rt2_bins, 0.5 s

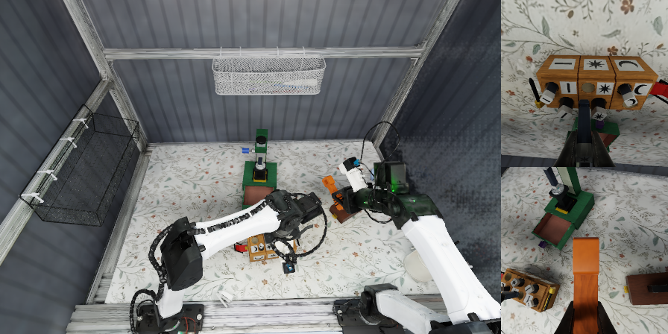R 284 -222 237, 58 42 -70, 41 -89 -19, 20. L 198 -35 144, 21 0 -98, -13 99 -3, 13. Camera -122 54 880, 63 -1 -77, -2 -100 -1

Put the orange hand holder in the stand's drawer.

0 134 118 132 111 117 130 255 128 128 128 127 127 127 255
